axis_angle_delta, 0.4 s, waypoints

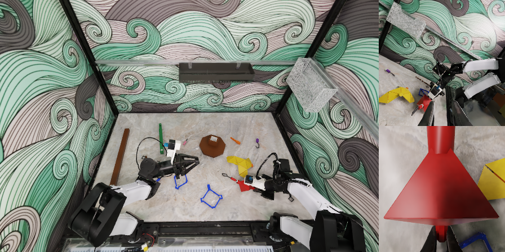R 184 -262 26, 23 36 -91, 95 -28 13, 12. L 214 41 256, 15 -97 19, -87 -4 49, 24. Camera -135 75 876, 65 -1 -76, -1 -100 1

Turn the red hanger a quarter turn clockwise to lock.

right position: -2.8 0.7 -1.2; rotation: 0.26 0.96 -0.07 7.4; gripper: 0.0
left position: 0.0 0.0 0.0; gripper: 2.5
